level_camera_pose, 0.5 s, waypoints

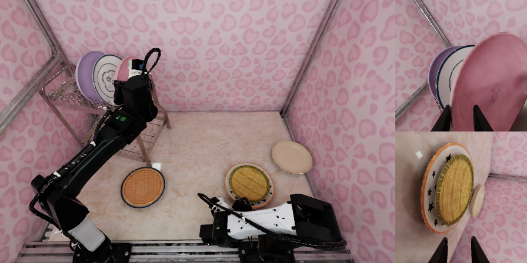R 175 769 282, 40 50 77, 21 -87 45, 26. L -264 413 559, -63 2 77, 67 51 53, 29. Camera 873, 0 77 64, 100 1 0
R544692321540550577521413545026 L434603390437502577567551553029

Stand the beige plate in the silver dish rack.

R544692321541550576521414545026 L431599373446502584574549547030
